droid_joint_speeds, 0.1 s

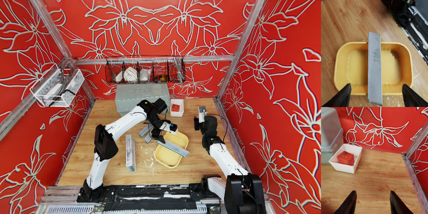R joints 1 63 31 11 3 -7, 367 -307 196, 94 -4 -35, 1 -99 13, 49. L joints -46 126 124 -77 34 72, 250 -93 174, -30 -48 -82, -86 52 1, 75. Camera -134 -63 859, 67 0 -74, -3 -100 -3

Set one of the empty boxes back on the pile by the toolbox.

[0.00, 0.00, 0.00, 0.00, 0.00, 0.00, 0.46, 0.19, -0.39, -0.68, 0.46, -0.14, -0.60, 0.23]
